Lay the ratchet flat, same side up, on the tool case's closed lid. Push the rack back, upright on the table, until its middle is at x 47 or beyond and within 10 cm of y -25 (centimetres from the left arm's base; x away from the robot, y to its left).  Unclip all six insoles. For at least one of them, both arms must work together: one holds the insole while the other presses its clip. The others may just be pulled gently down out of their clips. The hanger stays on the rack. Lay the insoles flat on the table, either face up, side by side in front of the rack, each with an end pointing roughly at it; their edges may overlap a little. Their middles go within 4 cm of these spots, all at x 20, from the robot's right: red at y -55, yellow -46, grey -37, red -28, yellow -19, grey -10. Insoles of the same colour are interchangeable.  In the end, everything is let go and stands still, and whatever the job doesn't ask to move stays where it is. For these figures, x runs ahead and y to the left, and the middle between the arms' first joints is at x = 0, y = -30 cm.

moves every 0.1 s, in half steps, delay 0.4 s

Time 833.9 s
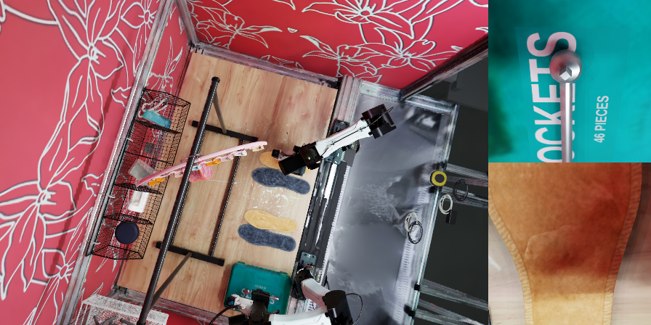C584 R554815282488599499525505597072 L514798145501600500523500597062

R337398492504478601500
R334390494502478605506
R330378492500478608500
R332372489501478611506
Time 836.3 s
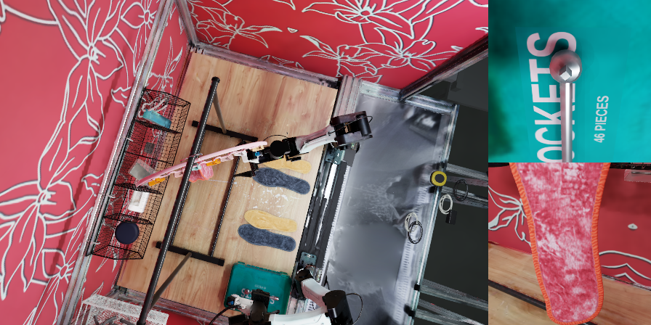C584 R488778277403503475475500597092 L514798145501600500523500597062

R462490487506496501500
R431484477509494500500
R414492471513494498500
R412506470511494492495
R419520473510496489495
R437532478506496488492
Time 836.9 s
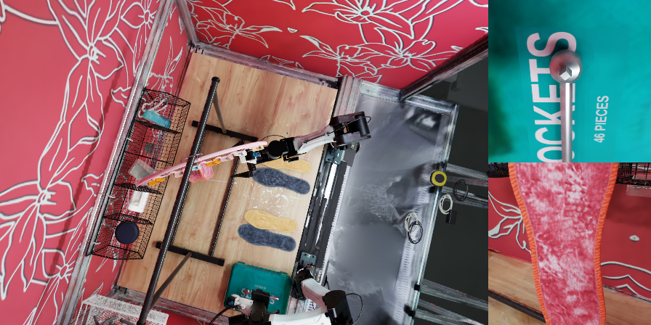C584 R482773275404499473473498596092 L514798145501600500523500597062

R448536482506498488494
R470536489504500488492
R486532493503500490492
R497528496503500490492
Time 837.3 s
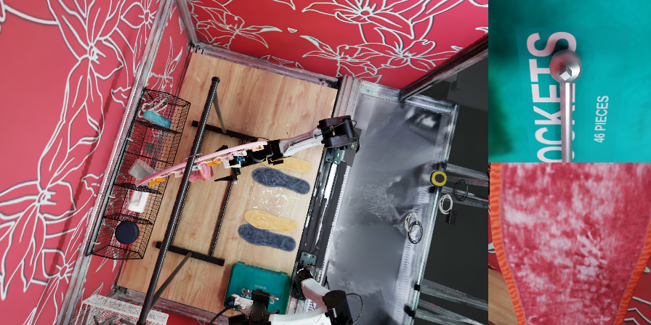C584 R468770270404498471471494596086 L514798145501600500523500597062

R497526496502500492492
R497524496502500492492
R499524497502500492492
R499520497501500494492
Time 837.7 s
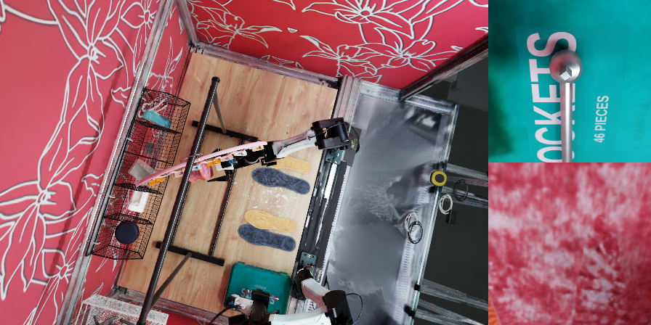C584 R464771269404500471471494595075 L514798145501600500523500597062

R499516497500500496492
R499510497501500498492
R501506498501500498492
R500502500500500500492
